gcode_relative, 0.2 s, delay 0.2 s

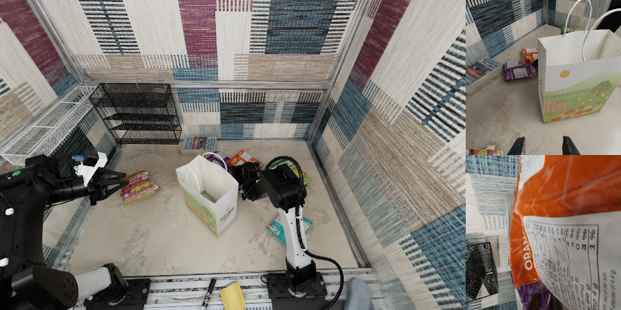R 513 -103 27, 82 43 -37, -29 -23 -93, 8. L 245 253 321, 49 -79 -37, -85 -53 1, 29. Camera -109 -69 807, 68 -3 -73, -4 -100 1

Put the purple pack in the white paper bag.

T1 G91 G1 X3.0 Y2.6 Z0.0 A0.1 B0.2 C0.0 S20.9
T2 G91 G1 X0.0 Y0.0 Z0.0 A0.0 B0.0 C0.0 S30.4
